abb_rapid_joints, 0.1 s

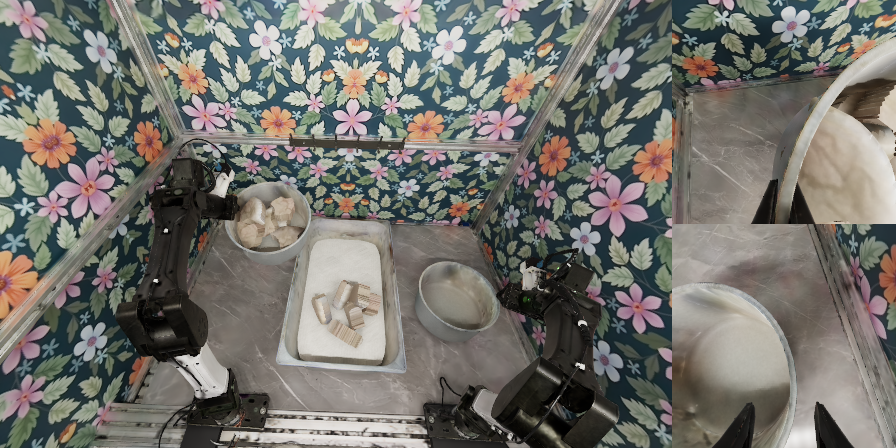R joints -39 71 58 -48 -21 -15, 269 -448 182, 56 -1 -83, -26 -95 -17, 39. L joints 14 97 108 -57 20 13, 443 348 327, 69 -18 -70, -19 -98 7, 8. Camera -118 34 865, 69 2 -72, 4 -100 1
T_ROB_R: MoveAbsJ [-39.3,70.5,58.3,-48.0,-21.0,-15.1], vmax, fine, tool0;
T_ROB_R: g_MoveTo 38.6;
T_ROB_L: MoveAbsJ [13.7,97.2,108.0,-57.4,20.0,13.2], vmax, fine, tool0;
T_ROB_L: g_MoveTo 7.9;

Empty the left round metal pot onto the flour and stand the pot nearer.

T_ROB_R: g_MoveTo 39.6;
T_ROB_L: MoveAbsJ [7.4,92.0,101.0,-40.4,10.2,16.1], vmax, fine, tool0;
T_ROB_L: g_MoveTo 0.0;
